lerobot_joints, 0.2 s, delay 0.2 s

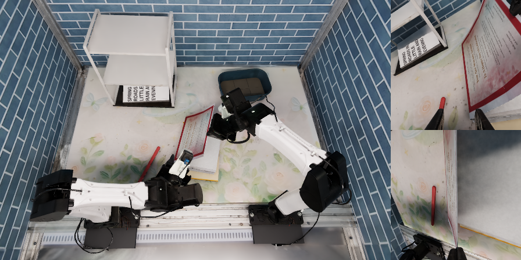R joints 33 87 71 -48 -24 51, 269 -59 180, 13 56 -82, -19 -80 -57, 0. L joints -85 77 44 -35 -62 -40, 172 63 167, 90 -10 -43, -28 -88 -38, 31. Camera -123 17 963, 46 -3 -89, -2 -100 2
{"right_j1.pos": 32.8, "right_j2.pos": 86.8, "right_j3.pos": 70.7, "right_j4.pos": -47.7, "right_j5.pos": -23.7, "right_j6.pos": 51.0, "right_grip.pos": 0, "left_j1.pos": -84.6, "left_j2.pos": 76.8, "left_j3.pos": 44.5, "left_j4.pos": -35.0, "left_j5.pos": -62.0, "left_j6.pos": -39.6, "left_grip.pos": 34}

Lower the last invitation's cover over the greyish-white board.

{"right_j1.pos": 31.2, "right_j2.pos": 85.1, "right_j3.pos": 67.3, "right_j4.pos": -41.6, "right_j5.pos": -28.7, "right_j6.pos": 49.3, "right_grip.pos": 0, "left_j1.pos": -71.0, "left_j2.pos": 62.4, "left_j3.pos": 28.0, "left_j4.pos": -13.6, "left_j5.pos": -44.3, "left_j6.pos": -23.5, "left_grip.pos": 39}
